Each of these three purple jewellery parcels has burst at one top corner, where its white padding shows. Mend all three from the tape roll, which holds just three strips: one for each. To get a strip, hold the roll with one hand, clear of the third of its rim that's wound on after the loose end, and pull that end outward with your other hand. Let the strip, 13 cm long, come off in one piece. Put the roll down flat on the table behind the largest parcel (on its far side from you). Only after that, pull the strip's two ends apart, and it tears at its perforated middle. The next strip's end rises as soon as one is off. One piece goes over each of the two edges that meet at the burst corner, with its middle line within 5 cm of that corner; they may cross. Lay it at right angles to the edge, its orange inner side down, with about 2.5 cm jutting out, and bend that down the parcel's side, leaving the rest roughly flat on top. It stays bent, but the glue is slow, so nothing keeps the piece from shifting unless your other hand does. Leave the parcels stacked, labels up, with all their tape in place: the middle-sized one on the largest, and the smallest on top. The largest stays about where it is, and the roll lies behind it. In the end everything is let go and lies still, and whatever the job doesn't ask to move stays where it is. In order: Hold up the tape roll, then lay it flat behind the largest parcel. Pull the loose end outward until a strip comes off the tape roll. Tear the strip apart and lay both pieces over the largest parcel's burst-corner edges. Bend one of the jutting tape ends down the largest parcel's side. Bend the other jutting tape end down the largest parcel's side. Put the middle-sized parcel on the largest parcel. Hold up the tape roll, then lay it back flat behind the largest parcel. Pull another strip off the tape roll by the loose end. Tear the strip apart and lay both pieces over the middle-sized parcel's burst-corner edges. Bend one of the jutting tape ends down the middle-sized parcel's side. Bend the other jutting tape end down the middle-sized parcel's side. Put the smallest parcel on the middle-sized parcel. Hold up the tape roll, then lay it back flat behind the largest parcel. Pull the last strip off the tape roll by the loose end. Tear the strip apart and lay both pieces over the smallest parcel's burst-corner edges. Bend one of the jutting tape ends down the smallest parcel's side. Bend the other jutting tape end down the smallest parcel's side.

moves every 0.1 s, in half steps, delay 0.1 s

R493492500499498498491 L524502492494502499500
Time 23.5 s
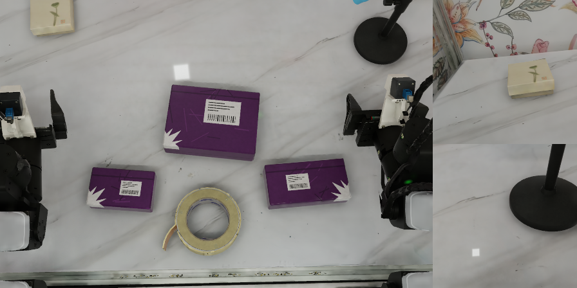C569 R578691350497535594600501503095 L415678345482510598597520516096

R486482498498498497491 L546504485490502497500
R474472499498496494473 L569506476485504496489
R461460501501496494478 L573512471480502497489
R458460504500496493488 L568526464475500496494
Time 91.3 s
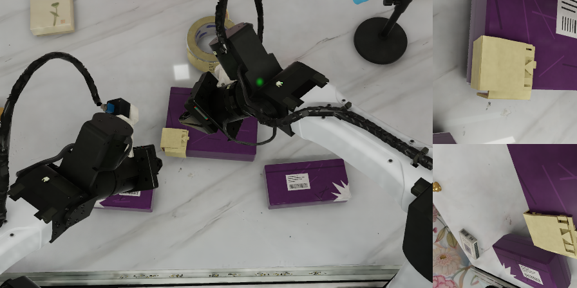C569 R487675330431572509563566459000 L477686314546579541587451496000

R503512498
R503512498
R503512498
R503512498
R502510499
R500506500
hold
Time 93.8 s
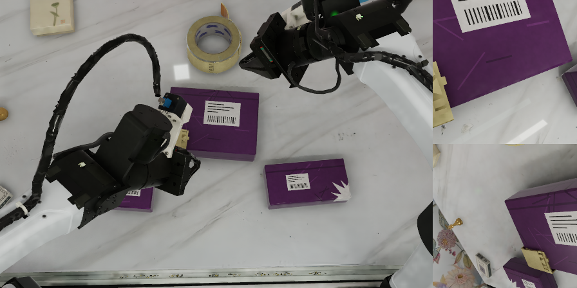C569 R514661351435573521560567455000 L492683314552579534583464457027

R540418513516502508500 L534500482505530506509
R547410520517504510500 L541502477506536508505
R539416516517504510500 L531506477502528506500
R538420514519504509500 L533506478503530508510
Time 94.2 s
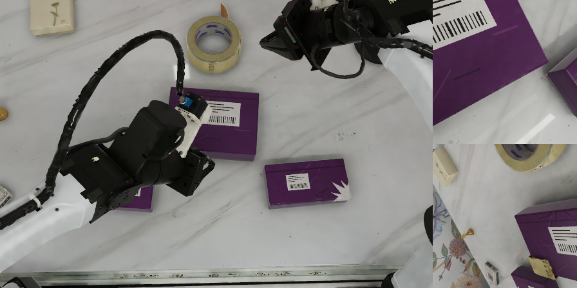C569 R522654356435571529557570456000 L497682314554578531577469444035

R540420513519504509500 L538506477504534509510
R539416516519506509500 L542504476506536508506
R531420512519504509500 L551504475508542511512
R516436501515500506500 L555506474510548513511
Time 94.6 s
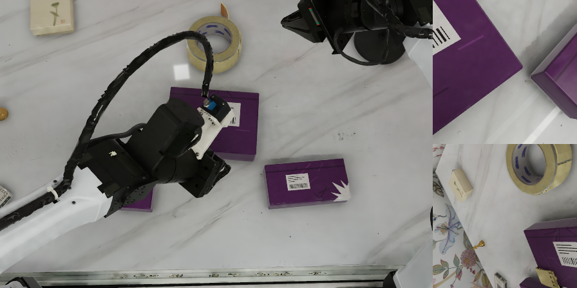C569 R529648362436568536553573457000 L503682313555579527569475432048

R500450487510496507500 L568506474512552513517
R495454484509496506500 L569508472511554514512
R494456485509496506500 L570510470511556514520
R495456486509496506500 L570510470512556516514
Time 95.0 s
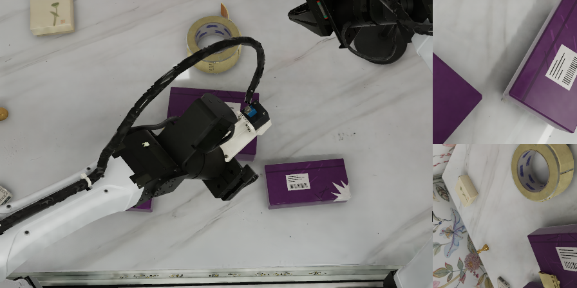C569 R531646363436567538553574458000 L515681313557580521553484416070

R495456486509496506500 L572512469511554514519
R494456485509496506500 L565514467511550514513
R495458486509498506500 L549516469507542512507
R496468491506498505500 L536516471504534512500
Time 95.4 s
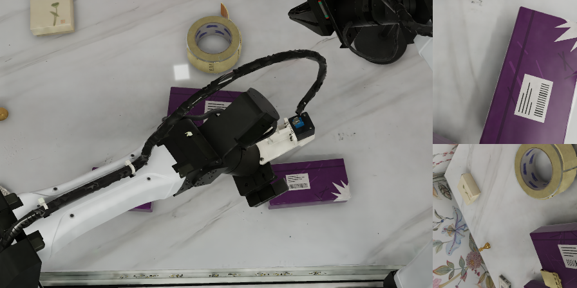C569 R531644362435566539552575460000 L528680312557581515531495405092

R498484497 L530516473500530510500
L528514474499526508500
R500510503 L523516473497522510500
R500512503 L517516473496520508500
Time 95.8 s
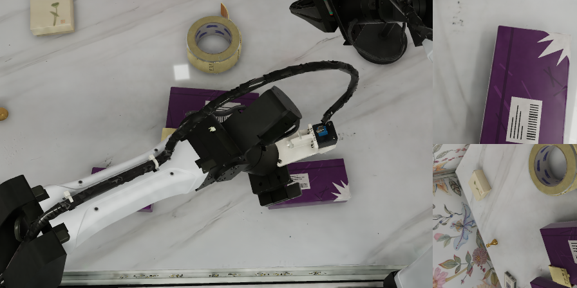C569 R530639361433563541551578463000 L534680312556582512519501402092

R500512503 L514516472496518508500
R500512503 L510516473493514508500
R500512503 L511516474493514508500
R500510503 L511516474493514508500
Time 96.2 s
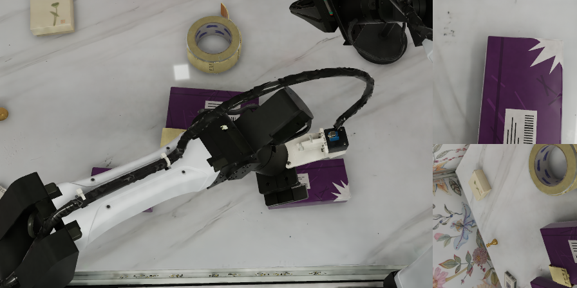C569 R530639361433563541551578463000 L537680311555583510513503401092

R500510503 L511516474492512506500
R500510503 L505518474492510506500
R500510503 L501516474492508506500
R501508502 L498516477491506504500
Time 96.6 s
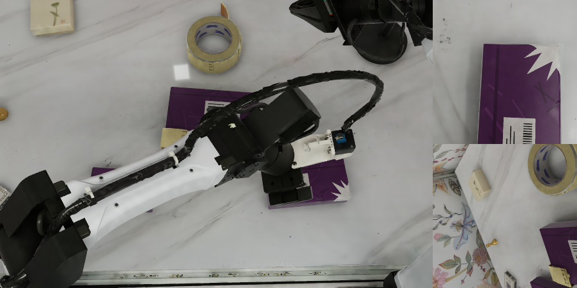C569 R530640361433563540551578463000 L539681311555583509510504401092

R500504500 L498514477491506504500
L498516477491506504500
L499516478491506504500
L499514481492504503500
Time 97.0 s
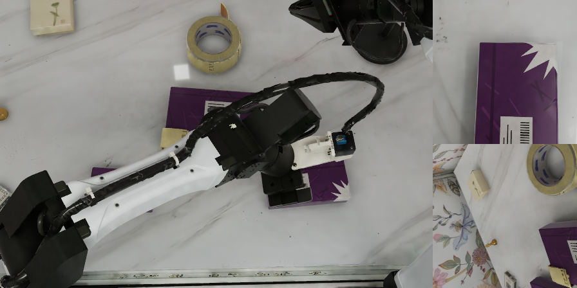C569 R530640361433563540551577462000 L539681310554584508509503400092

L499510486494502502500
L498502491
L498502497
hold
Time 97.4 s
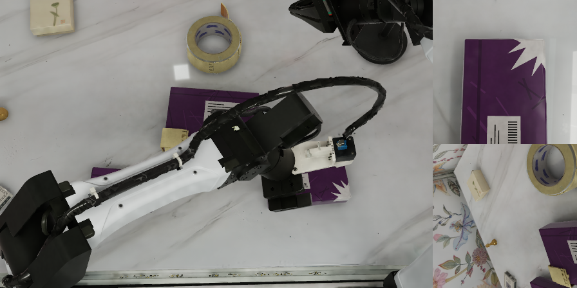C569 R530640361433563540551577462000 L539682308554584504507501400092

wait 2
L501510502
L504522505
L510544507
L516564508
L522574509
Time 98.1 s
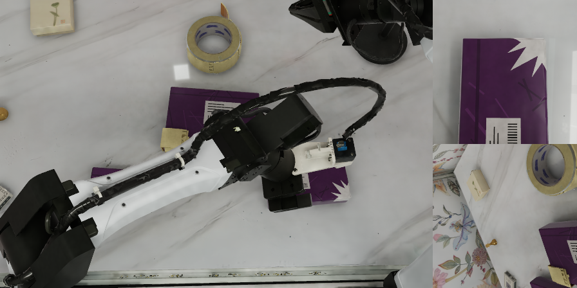C569 R530640361433563540551577462000 L539686308553585504507500400092

L526570508
L529558509
L529552509504498495500
L523544508504496495500
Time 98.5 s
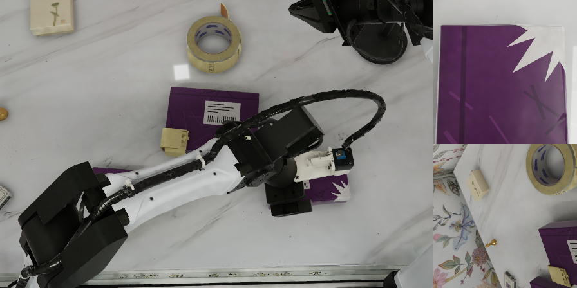C569 R530640361434563540551577462000 L542696308552586502506499400092

L519538509504496495500
L513524508502496496500
L510512510
L506506508
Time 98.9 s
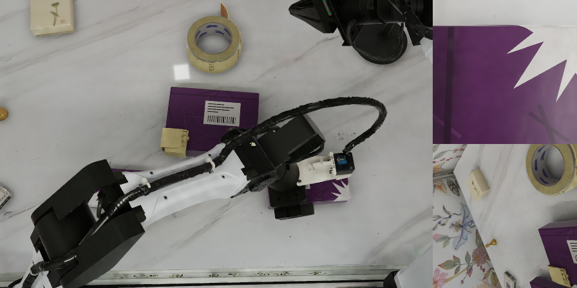C569 R530640361434563540551577462000 L544702308553585503506499400092

L505504506
L505504506502498499474
L504506505502498499474
L502506506502498499486
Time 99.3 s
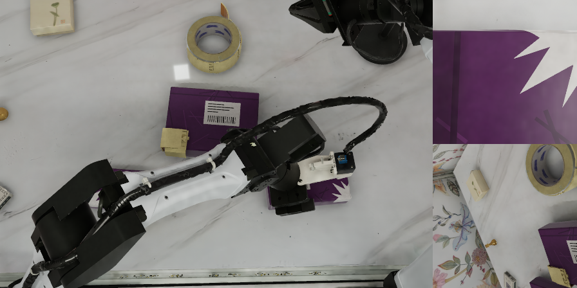C569 R530640361434563540551577462000 L544701309553585503507499400079

L501506504502498499489
L501506504503498500489
L501506504503498500489
L500488503
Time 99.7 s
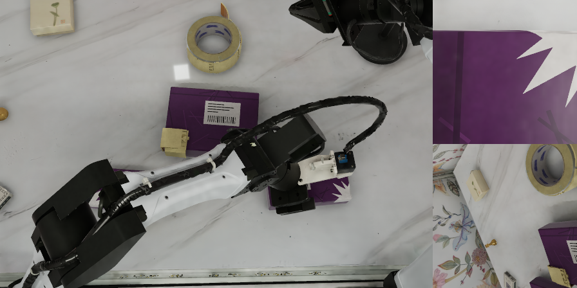C569 R530640361434563540551577462000 L544701309554584504508499400078

L498468501
L496430505
L492392509
L477360519506506501490
